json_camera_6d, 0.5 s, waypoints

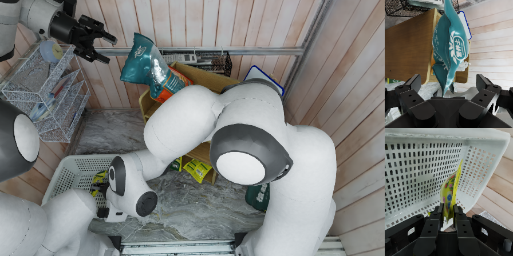R -348 221 788, -69 5 72, -70 -26 -66, 13. L -254 -238 641, 84 35 43, 54 -39 -75, 85. Camera 890, 0 -63 -78
{"right": {"position": [-0.348, 0.221, 0.788], "rotation": [-0.152, 0.965, -0.216, -0.703, -0.259, -0.662], "gripper": 0.013}, "left": {"position": [-0.254, -0.238, 0.641], "rotation": [0.093, -0.855, 0.511, 0.540, -0.388, -0.747], "gripper": 0.085}}

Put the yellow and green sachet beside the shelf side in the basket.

{"right": {"position": [-0.350, 0.233, 0.801], "rotation": [-0.147, 0.965, -0.217, -0.704, -0.256, -0.663], "gripper": 0.000}, "left": {"position": [-0.254, -0.238, 0.641], "rotation": [0.092, -0.855, 0.511, 0.541, -0.388, -0.746], "gripper": 0.085}}
